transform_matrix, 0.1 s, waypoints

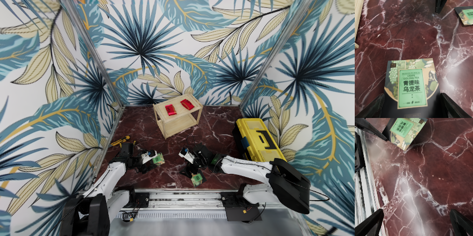R 166 3 63, 5 69 -72, 85 -41 -33, 93. L 198 198 61, 27 -69 -67, -94 -34 -2, 76. Camera -37 59 797, 62 -2 -78, -1 -100 2
right matrix: 0.525 0.850 0.047 0.166 0.598 -0.407 0.690 0.003 0.606 -0.334 -0.722 0.063; gripper: 0.093
left matrix: 0.216 -0.939 0.269 0.198 -0.634 -0.344 -0.693 0.198 0.743 -0.021 -0.669 0.061; gripper: 0.076

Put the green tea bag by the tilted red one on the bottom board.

right matrix: -0.002 0.981 -0.192 0.136 0.695 0.139 0.705 -0.070 0.719 -0.132 -0.683 0.073
left matrix: 0.427 -0.720 0.547 0.232 -0.446 -0.694 -0.565 0.148 0.787 -0.002 -0.617 0.076; gripper: 0.072
